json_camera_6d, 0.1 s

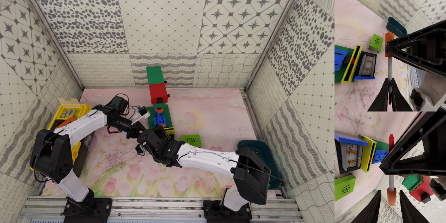R -34 83 792, -6 -41 91, -48 -79 -39, 39. L -93 109 804, 85 43 30, 13 38 -92, 7. Camera 883, 0 -60 -80
{"right": {"position": [-0.034, 0.083, 0.792], "rotation": [-0.875, 0.459, 0.155, -0.481, -0.787, -0.387], "gripper": 0.039}, "left": {"position": [-0.093, 0.109, 0.804], "rotation": [0.512, -0.817, -0.264, 0.132, 0.378, -0.916], "gripper": 0.007}}

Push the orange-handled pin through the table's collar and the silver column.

{"right": {"position": [-0.034, 0.083, 0.792], "rotation": [-0.876, 0.458, 0.154, -0.480, -0.787, -0.388], "gripper": 0.040}, "left": {"position": [-0.094, 0.111, 0.804], "rotation": [0.516, -0.819, -0.252, 0.134, 0.367, -0.920], "gripper": 0.000}}
